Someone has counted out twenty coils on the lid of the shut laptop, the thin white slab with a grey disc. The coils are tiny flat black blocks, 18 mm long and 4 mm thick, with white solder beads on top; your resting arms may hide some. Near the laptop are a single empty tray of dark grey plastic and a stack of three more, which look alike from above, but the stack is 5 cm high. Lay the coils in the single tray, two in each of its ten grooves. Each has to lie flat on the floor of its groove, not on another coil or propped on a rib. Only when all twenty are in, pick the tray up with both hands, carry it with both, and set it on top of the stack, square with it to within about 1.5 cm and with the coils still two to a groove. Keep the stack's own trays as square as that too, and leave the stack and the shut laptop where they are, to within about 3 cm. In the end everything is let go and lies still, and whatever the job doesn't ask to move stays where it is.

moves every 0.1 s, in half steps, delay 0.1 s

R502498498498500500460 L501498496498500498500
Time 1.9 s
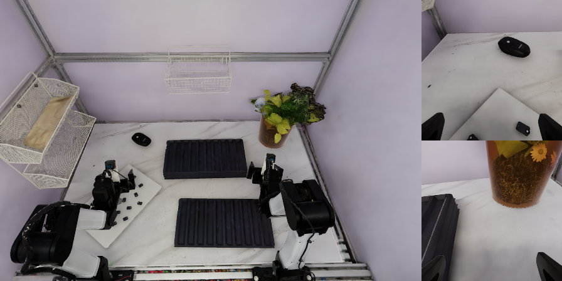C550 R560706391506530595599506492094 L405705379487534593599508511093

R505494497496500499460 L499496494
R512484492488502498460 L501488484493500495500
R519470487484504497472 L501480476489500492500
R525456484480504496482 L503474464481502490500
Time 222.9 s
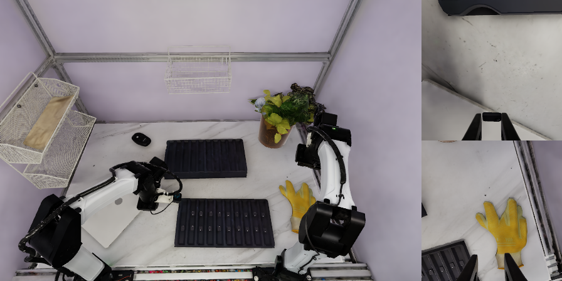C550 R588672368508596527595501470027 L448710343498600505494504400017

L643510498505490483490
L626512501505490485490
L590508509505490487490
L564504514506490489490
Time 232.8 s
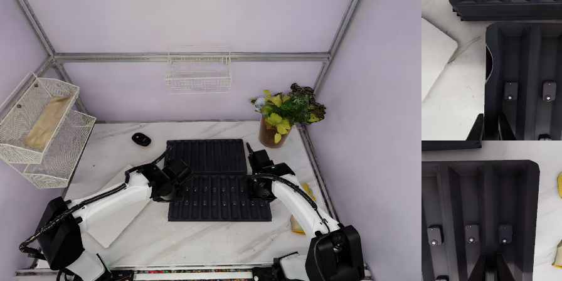C550 R545697352500597523600501499011 L464698351499595531600502499011

R465484630508496501490 L473486623507502497490
R467484630508496501490 L472486625507502497490
R467484630510496502490 L475486623507500497490
R468484626508496501490 L475486620507502497490
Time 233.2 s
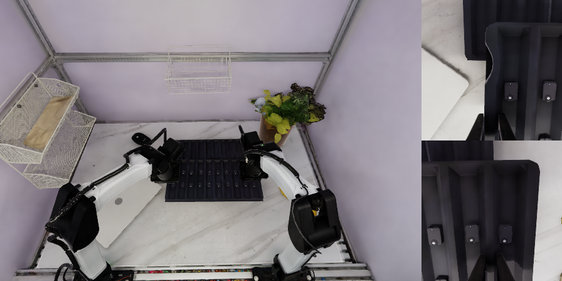C550 R540697372499597523600501499011 L459698370498595532600502500011

R467484620506496501490 L475488613505502497490
R469486610506498501490 L474488603
R473488601 L476490595503502496490
R477492587 L480494582
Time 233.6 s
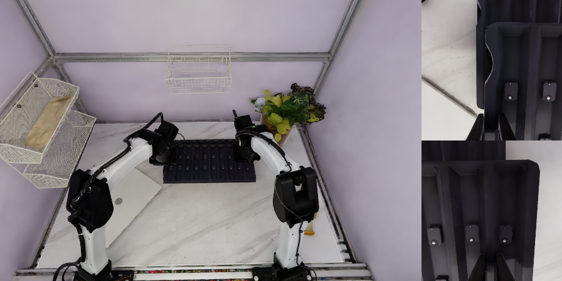C550 R536696391499597526600501500011 L454697388498594534600502501011

R479496581502498500490 L482498574
R481508566 L485510560
R483518556 L488518551
R489524539 L493524535
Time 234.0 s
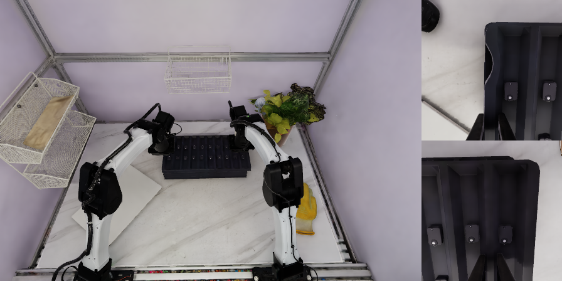C550 R533697403500597526600500501011 L451699400498594534600501502011

R490524533 L495524528
R492512523 L498510520
R492500523506498503490 L501498518507502497490
R494492523507498503490 L501492518507502497490
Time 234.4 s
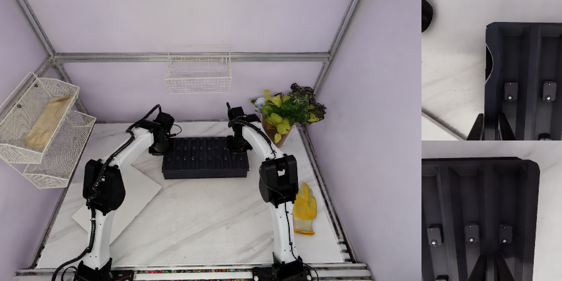C550 R532702405500597523600500501011 L450704402498595531600501502011

R494492521508498501490 L501490518507502497490
R492492521508498501490 L501490518507502497490
R492492521508498501490 L501490516507502497490
R494494519508498501490 L501492516507502497490
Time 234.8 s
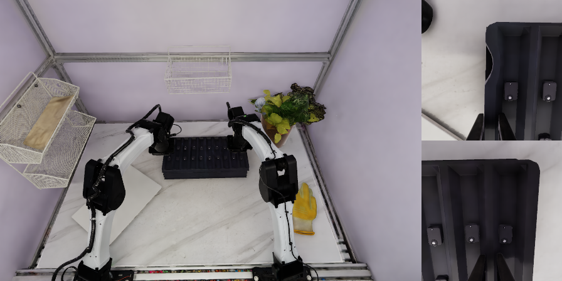C550 R532702406500597524600500501011 L450704403499595532600501502011

R495496515506498503490 L502492513
R496498509 L500494508
R497498507 L503496505
R495500503 L504498501
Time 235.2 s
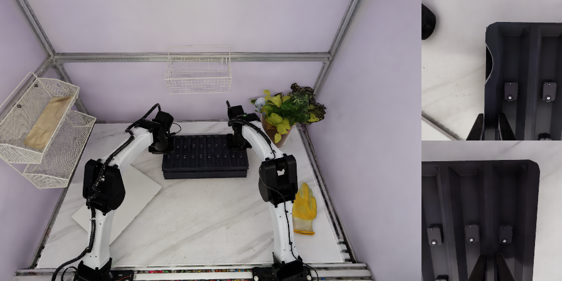C550 R531701408499597526600500501011 L450703404499594534600501502011

R496502501 L504498499
L504498499
L502498498
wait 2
L503498496
L503498496
L503498496
L503498496
R498510498 L503506496
R498518498 L505514497
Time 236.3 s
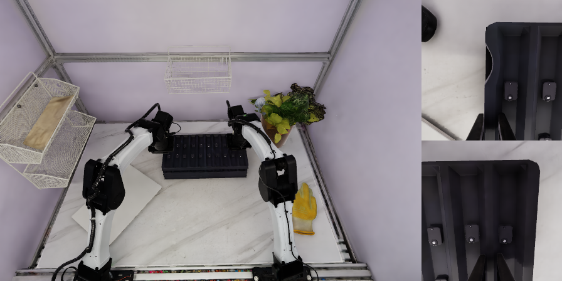C550 R531701408499596527600501501011 L450703405499594535600501502011

R498526498 L505522497
R500528498 L503530496
R502524498 L503526496
R502520498 L502522498
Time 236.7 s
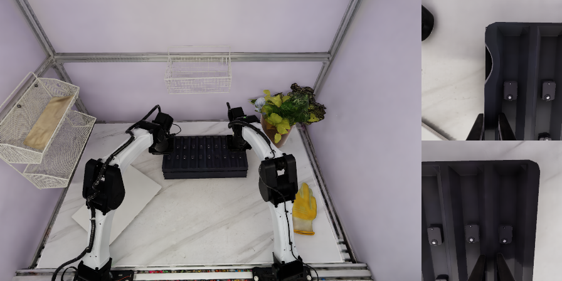C550 R531704408498596526600502501011 L450705405499594535600500502011

R502514498 L503516496
R502510498 L503512496
R502506498 L503510496
R501506496 L503508496
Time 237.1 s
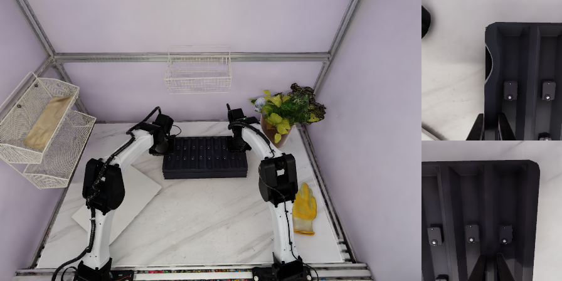C550 R531705409498596527600502502011 L450707405499594535600500502011

R503506496 L503508496
R503504496 L503506496
R503500496 L505504497
R503498496 L505502497
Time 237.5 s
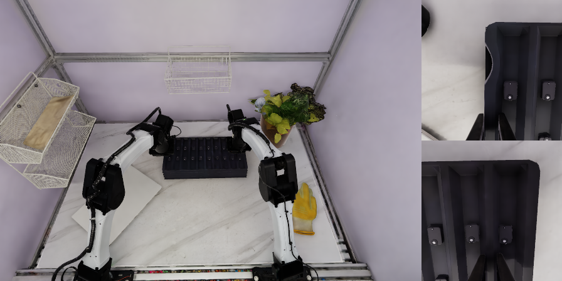C550 R531706408498596526600502502011 L450708405499594535600501502011

R503498496 L502502498
R502498498
R503498496
hold
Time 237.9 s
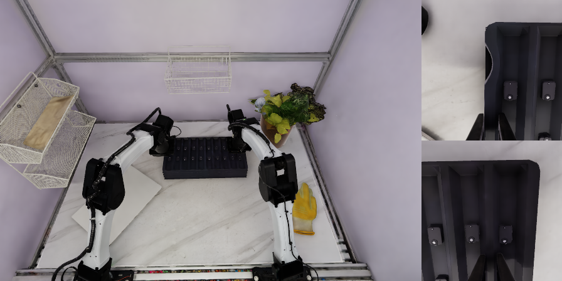C550 R531706408498596527600502502011 L450708405499594535600500502011

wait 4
R502498498500502498516 L500498498500500502516
R502498498500502498516 L500498498500500500516
R502482498504502501514 L500482500502498500514
R502464500508504501500 L493466503506494499500
R502442502510504502500 L493444503510494500500
